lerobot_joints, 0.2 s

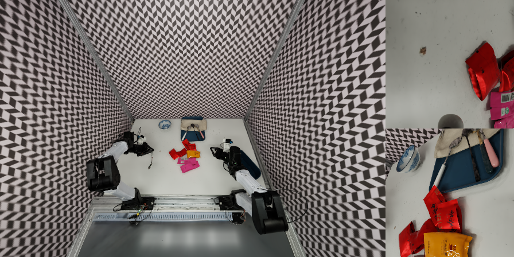R joints 5 62 20 18 -30 35, 311 -194 145, 74 56 -37, 18 -70 -69, 46. L joints 12 92 59 -44 38 -9, 327 267 103, 29 -58 -76, 17 -75 63, 15. Camera -112 -53 899, 63 1 -78, 0 -100 -1
{"right_j1.pos": 4.9, "right_j2.pos": 62.1, "right_j3.pos": 19.6, "right_j4.pos": 18.4, "right_j5.pos": -29.5, "right_j6.pos": 34.9, "right_grip.pos": 50, "left_j1.pos": 12.2, "left_j2.pos": 91.7, "left_j3.pos": 58.9, "left_j4.pos": -43.8, "left_j5.pos": 38.4, "left_j6.pos": -8.8, "left_grip.pos": 16}

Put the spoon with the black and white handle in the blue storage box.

{"right_j1.pos": 5.9, "right_j2.pos": 62.4, "right_j3.pos": 21.3, "right_j4.pos": 17.5, "right_j5.pos": -37.6, "right_j6.pos": 41.3, "right_grip.pos": 49, "left_j1.pos": 8.7, "left_j2.pos": 88.8, "left_j3.pos": 55.7, "left_j4.pos": -37.1, "left_j5.pos": 49.6, "left_j6.pos": -16.9, "left_grip.pos": 0}
